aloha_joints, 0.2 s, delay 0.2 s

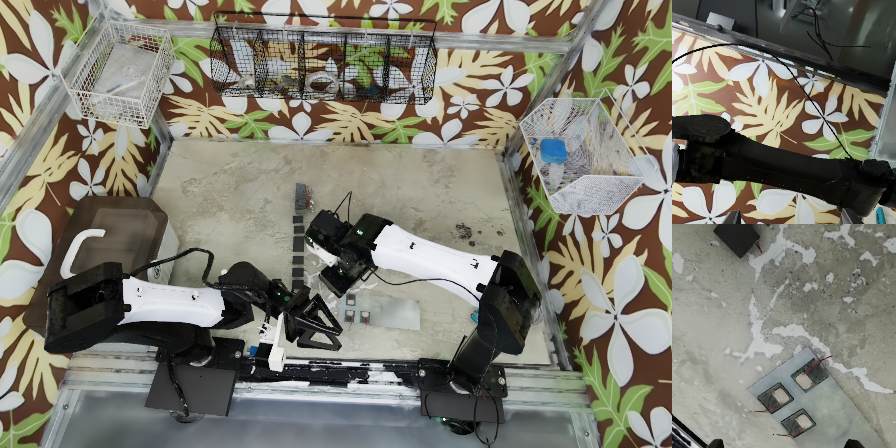R joints 61 95 77 -61 1 9, 164 -8 137, 8 15 -99, 79 -62 -2, 52. L joints -66 65 15 65 50 63, 0 -8 274, -46 -87 17, -31 -2 -95, 43. Camera -169 -16 926, 52 3 -85, 9 -100 2
[-1.153, 1.135, 0.267, 1.143, 0.878, 1.099, 0.47, 1.061, 1.664, 1.348, -1.070, 0.021, 0.158, 0.57]

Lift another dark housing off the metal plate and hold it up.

[-1.153, 1.135, 0.267, 1.143, 0.878, 1.099, 0.47, 1.026, 1.271, 0.813, -0.775, 0.018, -0.529, 0.57]
